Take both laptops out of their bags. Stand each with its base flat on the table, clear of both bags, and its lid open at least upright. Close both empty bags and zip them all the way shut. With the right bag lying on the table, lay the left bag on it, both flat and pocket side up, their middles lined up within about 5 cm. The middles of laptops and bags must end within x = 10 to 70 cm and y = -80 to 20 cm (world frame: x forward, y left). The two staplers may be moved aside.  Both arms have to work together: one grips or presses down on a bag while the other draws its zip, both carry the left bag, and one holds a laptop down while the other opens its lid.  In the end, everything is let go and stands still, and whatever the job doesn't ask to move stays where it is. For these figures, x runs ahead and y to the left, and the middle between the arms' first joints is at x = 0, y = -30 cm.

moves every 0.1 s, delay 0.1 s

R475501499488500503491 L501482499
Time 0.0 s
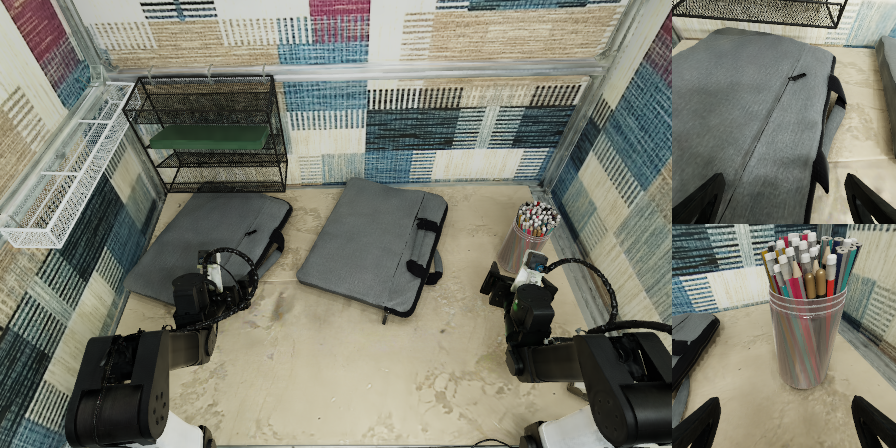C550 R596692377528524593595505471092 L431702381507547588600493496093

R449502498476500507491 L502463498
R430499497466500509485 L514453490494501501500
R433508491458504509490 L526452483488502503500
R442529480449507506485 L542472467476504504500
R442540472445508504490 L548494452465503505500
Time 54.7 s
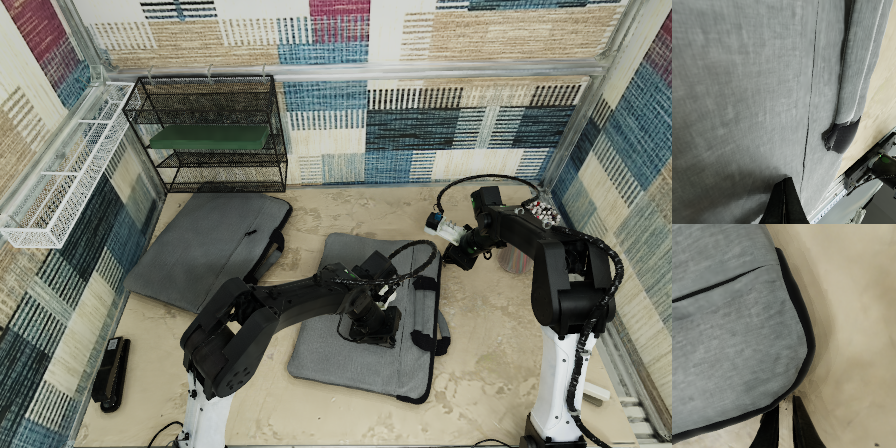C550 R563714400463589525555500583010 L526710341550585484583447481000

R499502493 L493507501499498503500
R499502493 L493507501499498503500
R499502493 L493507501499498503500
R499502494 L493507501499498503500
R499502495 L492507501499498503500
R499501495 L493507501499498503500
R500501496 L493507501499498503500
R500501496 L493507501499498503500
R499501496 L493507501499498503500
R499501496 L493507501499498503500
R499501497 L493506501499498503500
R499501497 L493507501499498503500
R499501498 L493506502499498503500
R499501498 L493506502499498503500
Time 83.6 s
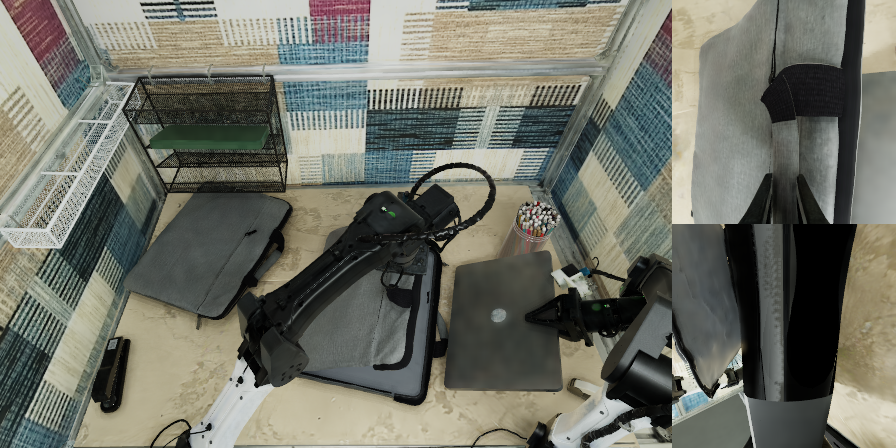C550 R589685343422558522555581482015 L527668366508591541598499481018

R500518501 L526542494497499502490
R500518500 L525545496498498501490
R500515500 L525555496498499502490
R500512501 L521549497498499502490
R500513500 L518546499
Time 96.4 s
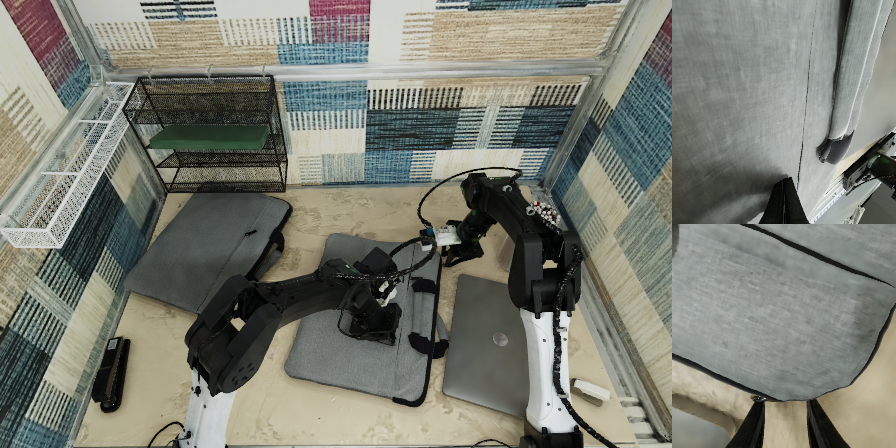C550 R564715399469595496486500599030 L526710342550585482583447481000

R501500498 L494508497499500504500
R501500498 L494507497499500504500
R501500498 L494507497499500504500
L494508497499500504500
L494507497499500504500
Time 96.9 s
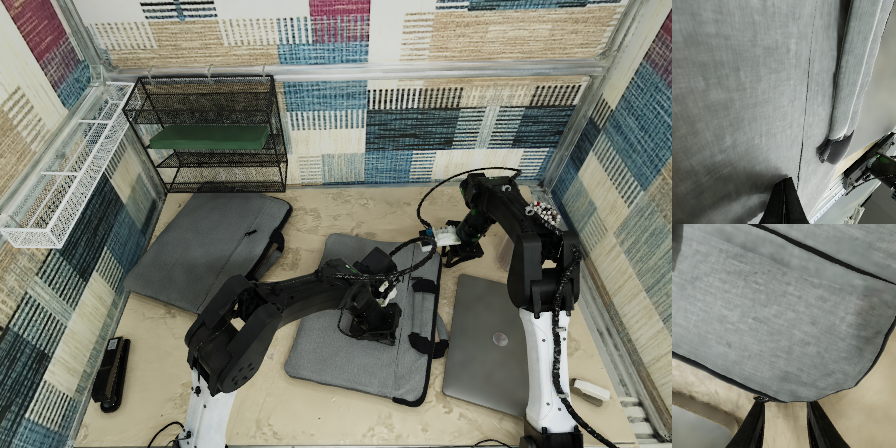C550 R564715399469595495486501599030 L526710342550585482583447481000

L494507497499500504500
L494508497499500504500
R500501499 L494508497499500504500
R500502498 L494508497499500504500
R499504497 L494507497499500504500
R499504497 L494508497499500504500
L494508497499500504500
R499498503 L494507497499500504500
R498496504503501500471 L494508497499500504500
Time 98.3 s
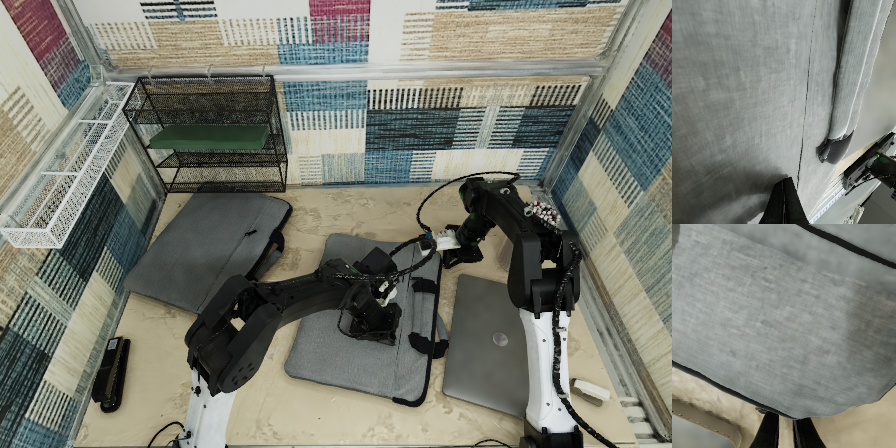C550 R564717397469595493485502599010 L526710342550585482583447481000

R499496502 L494507498499500504500
R499496502 L494507499500500504500
R499496502 L495507498500500504500
R499496502 L495507498500500504500
R499496502 L495507499500500504500
R499496502 L494507499500499504500
R499496501 L494506499500499504500
R499496501 L494507499500499504500
R499496501 L494507499500499504500
R500497501 L494507499500499504500
R500497501 L494507499500499504500
R500497501 L494507499500499504500
R500497501 L494507499500499504500
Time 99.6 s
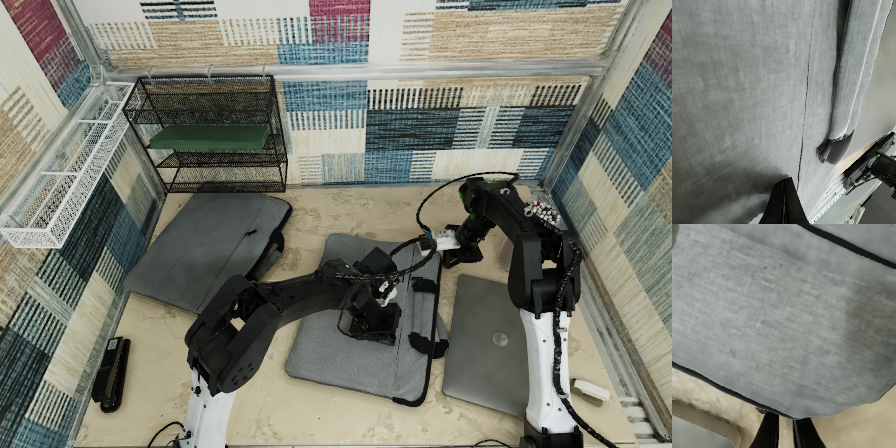C550 R564717398470595494485501599010 L526710342550585482583447480000

R500497501 L494507499500499504500
R500497501 L494507499500499504500
R500497501 L494507499500499504500
R498496491500508500491 L494507499500499504500
R496496482500515500491 L494507499500499504500
R494495474500521501491 L494507499500499504500
R494494473499524501492 L494507499500499504500
R493495474499524501492 L494507500500499504500
R492496474498523501492 L494508500500499504500
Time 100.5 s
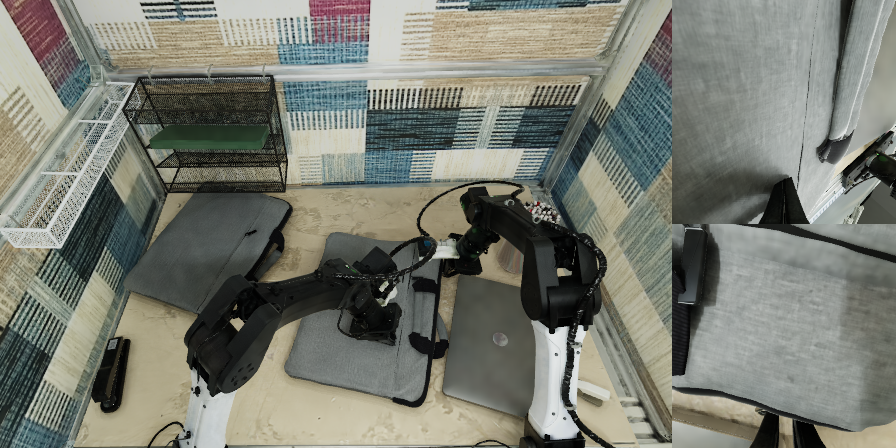C550 R562716389470595502503499600010 L527709342551584482582446480000

R491497472497521501492 L493509500500499504500
R490497471497519502492 L493509500500499505500
R489497470497518502492 L493509500500499505500
R489497469497518503492 L494510500500499505500
R488497469497516504492 L493510501500499505500
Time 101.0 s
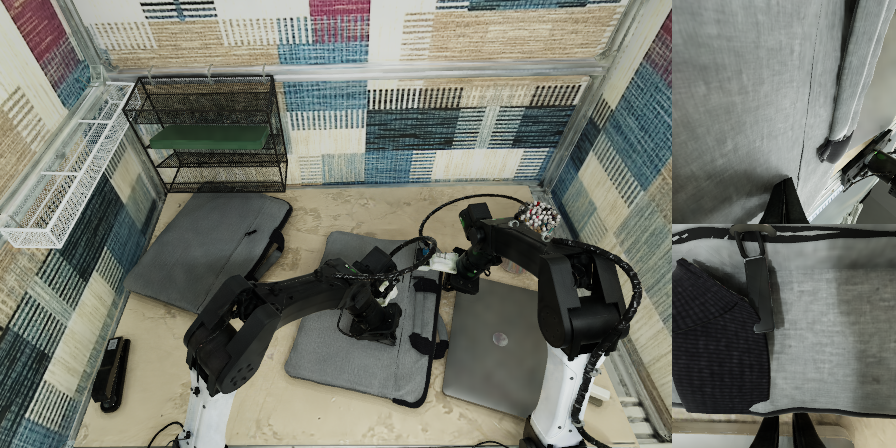C550 R560715378473596511529497596010 L527709342551584481582446480000

R487498468497514505492 L494510501501499505500
R486498468497511506492 L493511502501498505500
R484499468497510507492 L493511503501498506500
R483499468498508508492 L492511504502498506500
R481499468498507509492 L492512504502498506500
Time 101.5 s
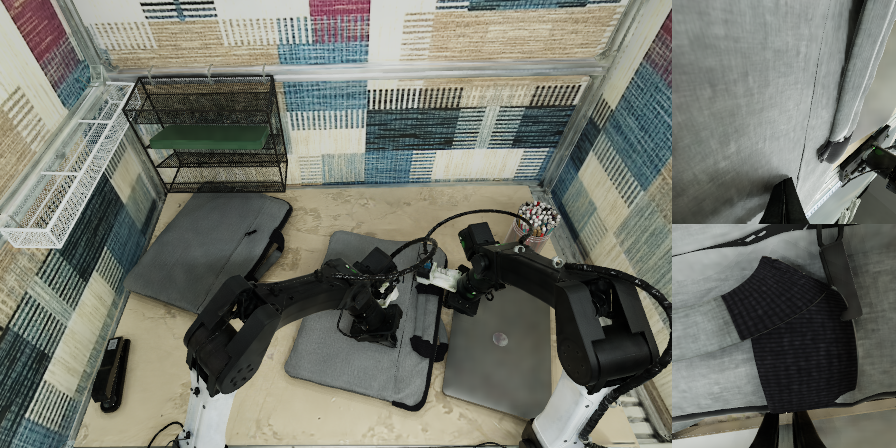C550 R559714366475596516544496589010 L527708340551583479581445480000

R480498468499507510492 L492512506503498506500
R478498470499506510492 L492512508503497506500
R479497481499504510492 L493512509504497506500
R480496493500501510491 L493512510505497506500
R481496500500499510492 L493512511505497506500
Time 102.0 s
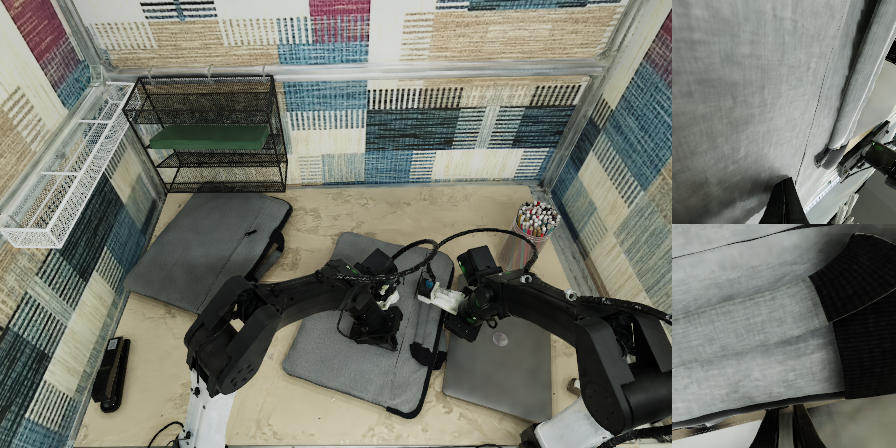C550 R558715355477595519553496585010 L527708339551583477581445481000

R482496501500498510492 L493512511505497506500
R482496502500498510492 L493512511505497506500
R482496502500497510492 L493512512505497506500
R482496502500497509492 L493512511505497506500
R483496502500497509492 L493511511505497506500
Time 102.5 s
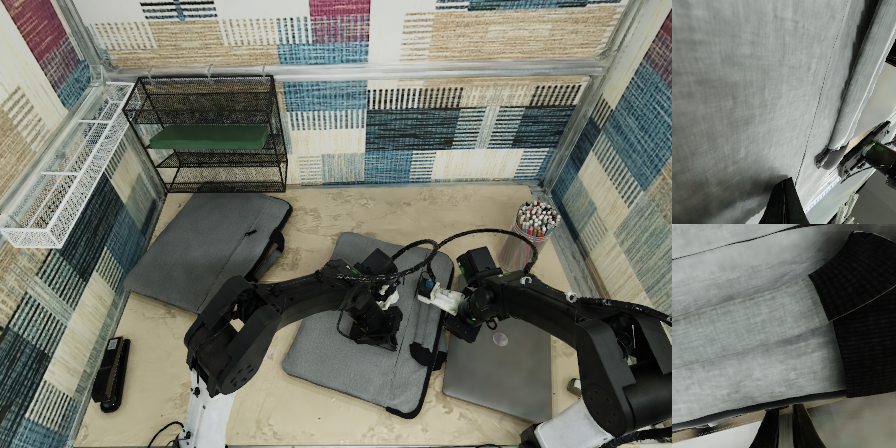C550 R558715355477595519553496584010 L527708339551583477581445481000

R483496502500497509492 L493512511505497506500
R484496502500497509492 L494512511505497505500
R484496502500497509492 L494512511505497505500
R485496501499497509492 L494512511505497505500
R485497501499497508492 L494512510505497505500
R487496500499498507492 L495512510505497505500
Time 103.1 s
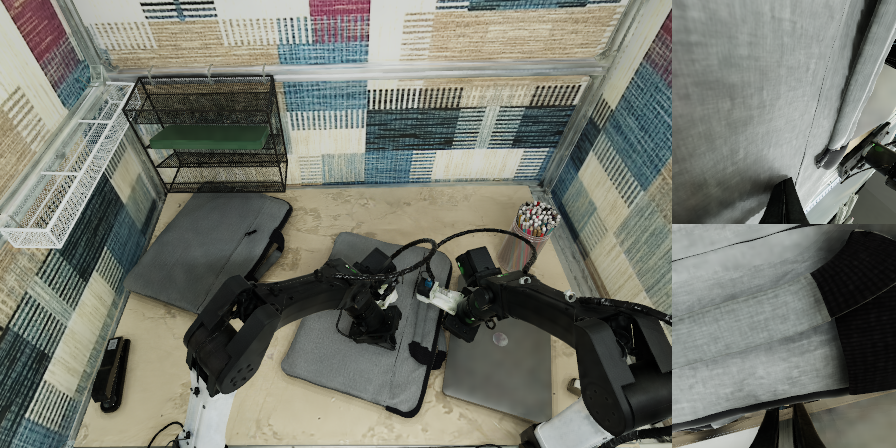C550 R557715355475595519553497585010 L526708339551583477582445482000

R488496499499498507492 L496512510505498505500
R490496499499498506492 L496512509505498505500
R492496499499499505492 L496512509505498505500
R492496499499499505492 L496512509505498505500
R493496499499499505492 L495512510505498505500
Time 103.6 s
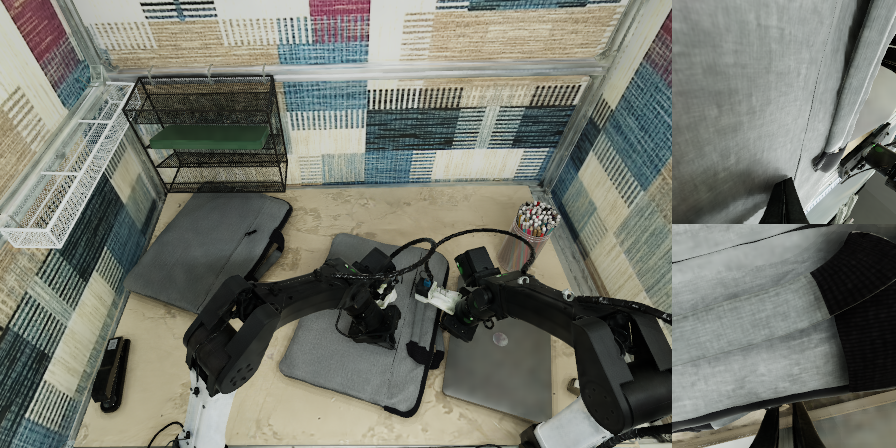C550 R556715356473594519552498585010 L526708340551583477582445482000

R493496499499499505492 L495512510505498505500
R493496499499499505492 L496511509505498505500
R493496499499499505492 L496511509505498505500
R493496499499499505492 L496511509505498505500
R493496499499499505492 L496511510505498505500
R493496499499499505492 L496511510505498505500
R493496499499499504492 L495511510505498505500
R493496499499499504492 L496511510505498505500
R493497499499499504492 L496512509505498505500
R494497498499499504492 L496512509505498505500
R494498498499499504492 L496513509505498505500
R494498497499499504492 L496513509505498505500
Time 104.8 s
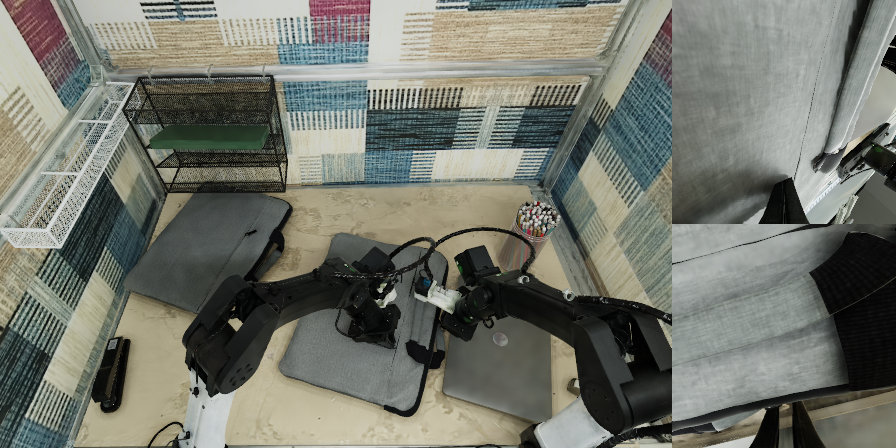C550 R555714356473594519552498585010 L526708340551583477582445482000

R496498498499499504514 L496513509505498505500
R497498499499499504506 L496513509505498505500
R498498499499499504513 L496513509505498505500
R518515492497502492506 L499507506504499503500
R532532482492504484505 L499507506504499503500
R537537482491506480500 L499507506504499503500
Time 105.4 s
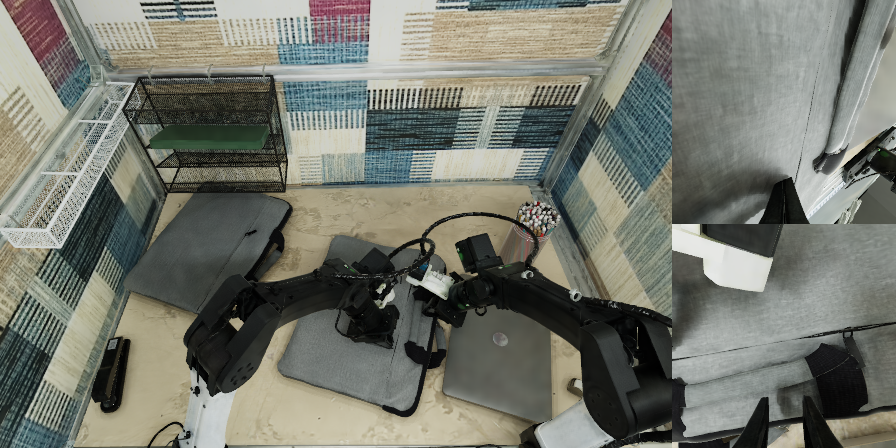C550 R544704360451584523546503589024 L525710341549584479583447482000

R539538483492506479500 L499507506504499503500
R540539483492507478500 L499507506504499503500
R539538483492506479500 L499507506504499503500
R536533487494506479500 L499507506504499503500
R532524496501501489500 L499507506504499503500
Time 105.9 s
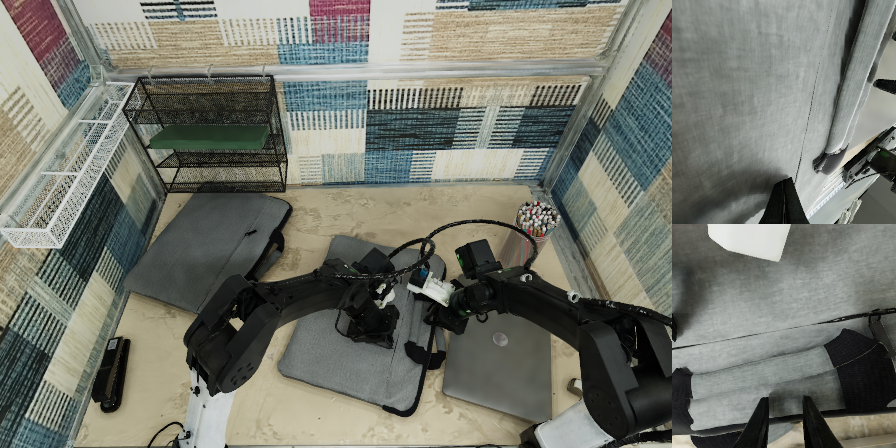C550 R547710355455588516547508588024 L525710341549584479583447482000

R528516503508497499500 L499507506503499503500
R523509507513493508500 L499507506504499503500
R517505508516490512500 L499507506504499503500
R515505508513493505500 L499507506503499503500
R511506507510496498500 L499507506503499503500
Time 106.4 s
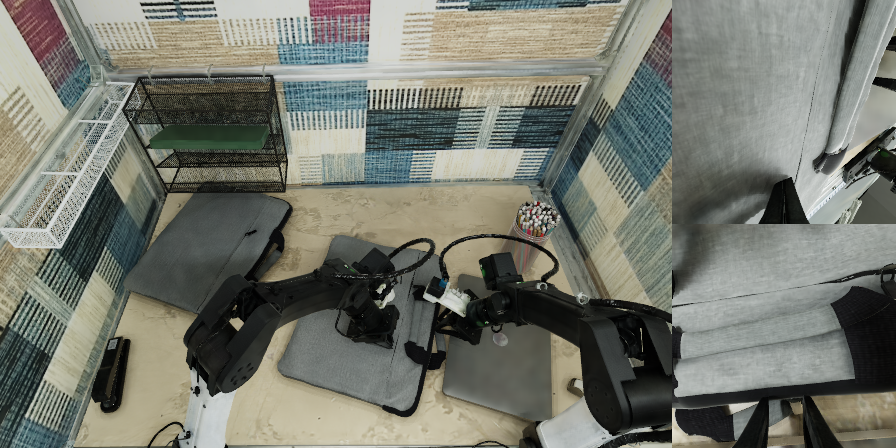C550 R552712354441579518541509591024 L525710341549584479583447482000

R508506507506498494500 L499507506503499503500
R508506507505500493500 L499507506503499503500
R509506506504501493500 L499507506503499503500
R509506507503501493500 L499507506503499503500
R509506506502502493500 L499506506503499503500
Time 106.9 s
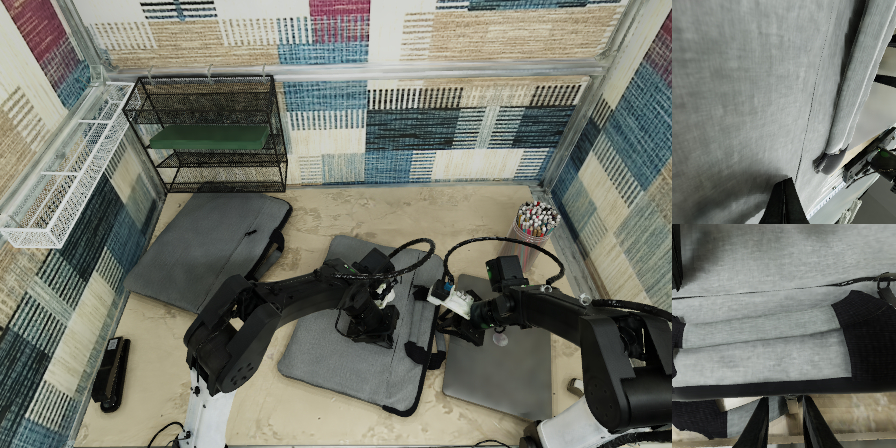C550 R552712355439576520536505593024 L525710341549584479583447482000

R508506505502502494500 L499507506503499503500
R508505504501502494500 L499507506503499503500
R506504502500502496500 L499507506503499503500
R503502501 L499506506503499503500
L499506506503499503500
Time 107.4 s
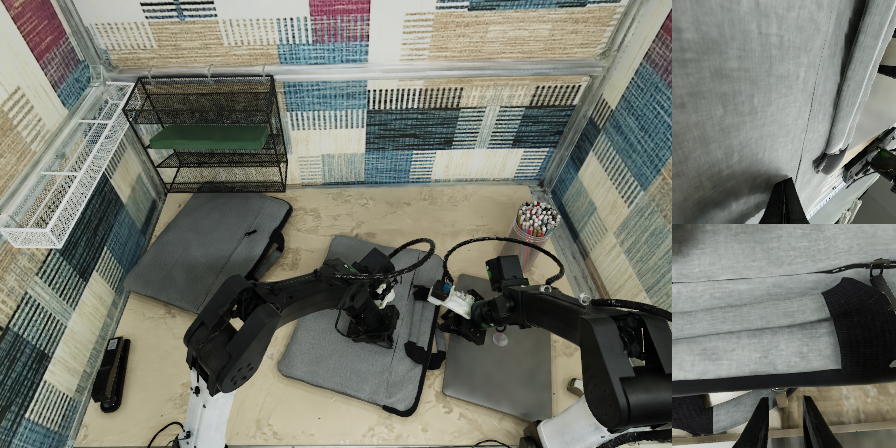C550 R555714356443579522538501593024 L525710341549584479583447482000

L499507506503499503500
L499507506503499503500
L499507506503499503500
R498500500 L499506506503499503500
R497500500 L499507506503499503500
R496501500 L499507506503499503500
R495501500 L499507506503499503500
R496501500 L499506506503499503500
R497501500 L499507506503499503500
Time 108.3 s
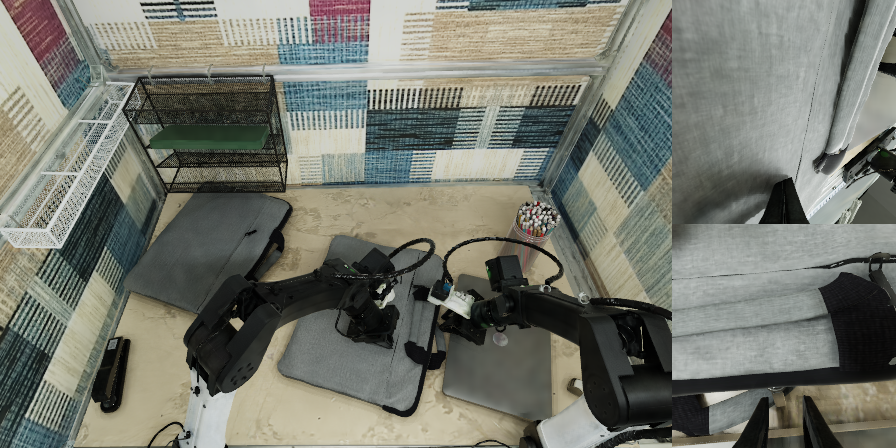C550 R555714356444579523539501592024 L525710341549584479583447482000

R497501499500500501476 L499507506503499503500
R497501499500500501476 L499507506503499503500
R497501499500500500492 L499507506503499503500
R498501499500499500492 L499507506503499503500
R498501499500499500492 L499506506503499503500
